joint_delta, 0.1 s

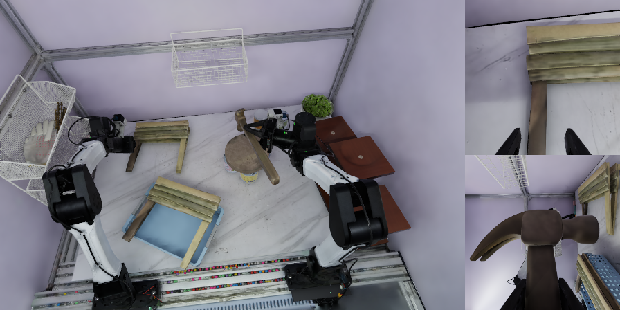R joints 4 91 55 30 -60 85, 406 -128 282, 44 90 -5, -3 -4 -100, 28. L joints 8 123 94 -24 12 12, 552 347 94, 61 -12 -78, -15 -99 3, 42. Camera -121 -43 913, 57 -3 -82, -10 -99 -3

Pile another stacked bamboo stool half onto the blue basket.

R500500500500500500472 L503505503517498502501
